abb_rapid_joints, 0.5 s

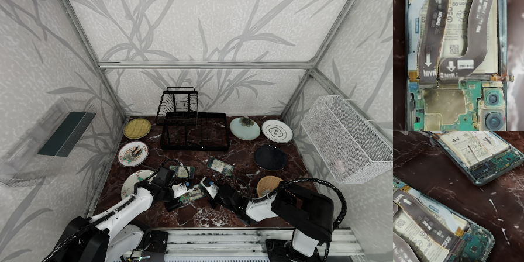R joints 60 110 31 48 4 2, 221 56 19, 48 71 -51, 83 -56 0, 0. L joints -21 66 24 -29 19 42, 176 177 23, 16 -41 -90, -92 -39 1, 72. Camera -42 80 795, 64 4 -77, 6 -100 0
T_ROB_R: MoveAbsJ [59.8,109.6,30.9,47.9,3.8,1.6], vmax, fine, tool0;
T_ROB_R: g_MoveTo 0.0;
T_ROB_L: MoveAbsJ [-21.1,66.4,24.2,-29.1,18.9,42.1], vmax, fine, tool0;
T_ROB_L: g_MoveTo 71.5;

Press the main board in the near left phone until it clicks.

T_ROB_R: MoveAbsJ [59.8,109.7,31.0,46.7,3.6,1.4], vmax, fine, tool0;
T_ROB_L: MoveAbsJ [-32.5,69.6,33.8,-39.1,5.1,9.0], vmax, fine, tool0;
T_ROB_L: g_MoveTo 31.7;
